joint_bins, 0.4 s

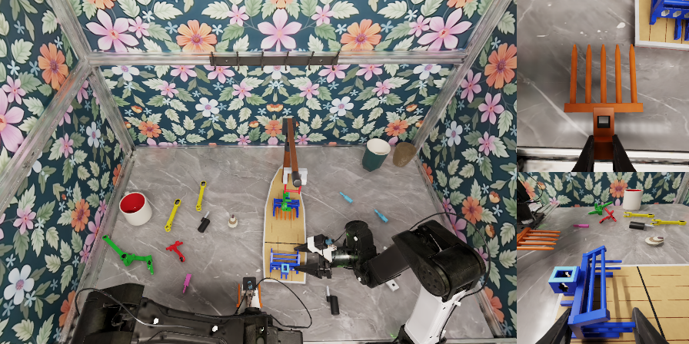R joints 22 106 24 52 -60 -27, 246 -51 59, 8 96 -26, 100 -8 0, 55. L joints -90 82 48 -58 -29 -93, 80 91 75, 48 3 -87, 2 -100 -2, 18. Camera -107 72 900, 63 -1 -78, -1 -100 0

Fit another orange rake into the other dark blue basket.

128 128 128 128 128 128 116 137 154 157 136 132 150 13
